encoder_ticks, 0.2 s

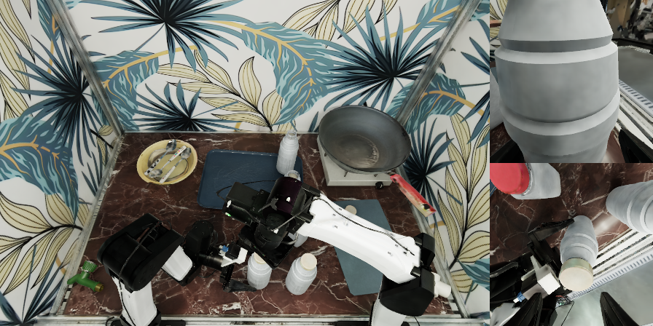R joints 66 104 115 -93 1 108, 146 8 237, 4 11 -99, -67 -74 -11, 58. L joints -35 104 18 65 71 22, 142 15 85, -28 -95 -10, -96 28 0, 89. Camera -97 51 884, 61 -1 -79, 0 -100 1
2800,3235,3357,985,2059,3272,58,1653,3237,2256,2783,2857,2300,89

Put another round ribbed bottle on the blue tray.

2800,3235,3356,986,2059,3272,58,1642,3259,2269,2796,2829,2285,90
